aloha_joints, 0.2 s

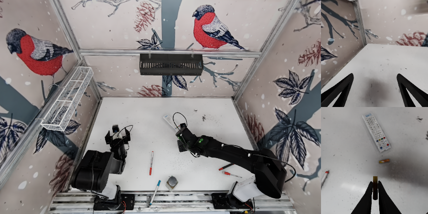R joints 48 90 58 -30 20 29, 287 -68 94, 53 11 -84, 23 -97 1, 10. L joints -5 90 11 69 -22 0, 358 335 111, 94 30 -17, 29 -95 -7, 91. Camera -99 85 884, 64 -2 -76, -1 -100 2
[-0.079, 1.567, 0.199, 1.204, -0.377, -0.005, 1.00, 0.836, 1.565, 1.010, -0.517, 0.342, 0.512, 0.11]

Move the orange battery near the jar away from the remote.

[-0.079, 1.567, 0.199, 1.204, -0.377, -0.005, 1.00, 0.961, 1.516, 0.831, -0.442, 0.562, 0.813, 0.03]
